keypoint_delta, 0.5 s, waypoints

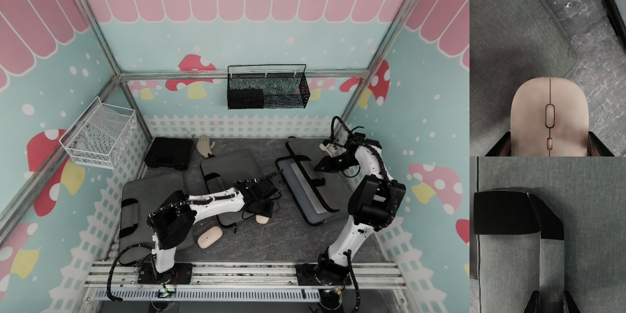R 385 725 521, -49 83 28, 87 42 25, 18. L 126 797 354, 38 90 21, 89 -30 -33, 58. Camera 883, 0 77 63, 100 0 0

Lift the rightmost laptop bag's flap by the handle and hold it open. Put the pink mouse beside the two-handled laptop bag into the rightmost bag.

R497493493502499496469486488 L592505575491467585551479510
